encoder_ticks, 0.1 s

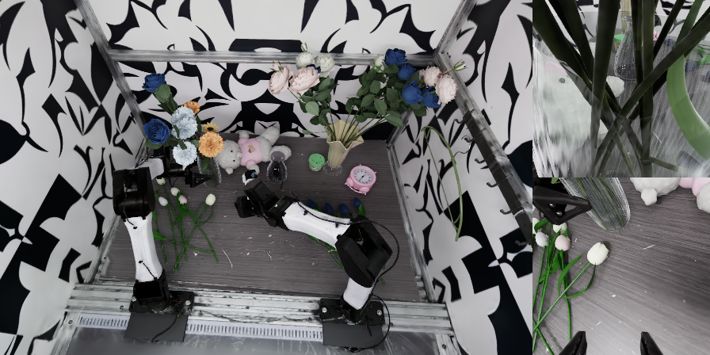R joints 51 99 69 -14 2 31, 306 64 146, 48 53 -70, 41 -84 -35, 37. L joints 11 133 92 -29 77 67, 479 222 97, 23 -95 -21, -97 -25 7, 81. Camera -164 -40 997, 56 3 -83, 5 -100 0
2627,3179,2833,1894,2065,2406,37,2173,3564,3099,1716,2927,2814,81

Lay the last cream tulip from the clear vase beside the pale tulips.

2611,2999,2697,1961,2111,2154,38,2173,3568,3096,1723,2923,2813,94
